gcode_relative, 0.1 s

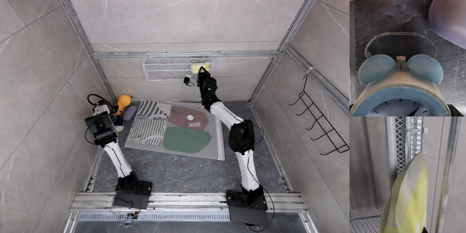R 622 -28 377, 96 15 24, -24 -2 97, 22. L 386 542 42, 22 3 -98, 18 -98 0, 75. Camera -156 45 884, 62 8 -78, 11 -99 -1

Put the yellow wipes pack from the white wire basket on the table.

T1 G91 G1 X0.0 Y0.0 Z0.0 A0.0 B0.3 C0.1 S20.4
T2 G91 G1 X0.0 Y0.0 Z0.0 A0.0 B0.0 C0.0 S34.2
